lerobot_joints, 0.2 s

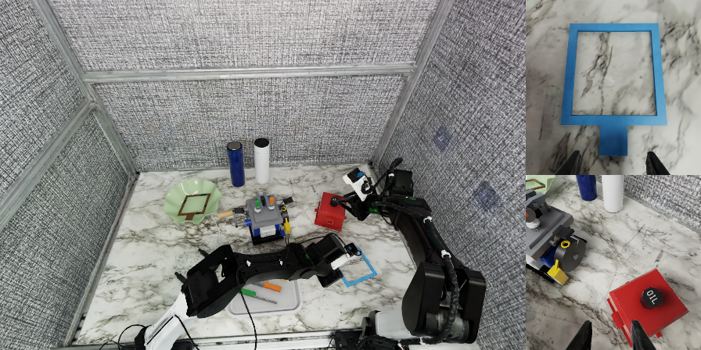R joints -14 82 63 -34 -42 -39, 371 -285 215, 61 53 -58, 64 -77 -2, 29. L joints -68 132 99 -19 3 3, 209 -243 50, 19 -59 -79, -95 -30 0, 48. Camera -124 6 885, 68 -3 -73, -5 -100 -1
{"right_j1.pos": -14.3, "right_j2.pos": 81.5, "right_j3.pos": 62.9, "right_j4.pos": -33.8, "right_j5.pos": -42.1, "right_j6.pos": -38.9, "right_grip.pos": 31, "left_j1.pos": -68.1, "left_j2.pos": 132.5, "left_j3.pos": 99.3, "left_j4.pos": -18.5, "left_j5.pos": 2.8, "left_j6.pos": 3.0, "left_grip.pos": 51}

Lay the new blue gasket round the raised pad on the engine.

{"right_j1.pos": -14.3, "right_j2.pos": 81.5, "right_j3.pos": 62.9, "right_j4.pos": -33.8, "right_j5.pos": -42.1, "right_j6.pos": -38.9, "right_grip.pos": 31, "left_j1.pos": -68.0, "left_j2.pos": 133.1, "left_j3.pos": 98.2, "left_j4.pos": -16.0, "left_j5.pos": 2.1, "left_j6.pos": 2.4, "left_grip.pos": 52}
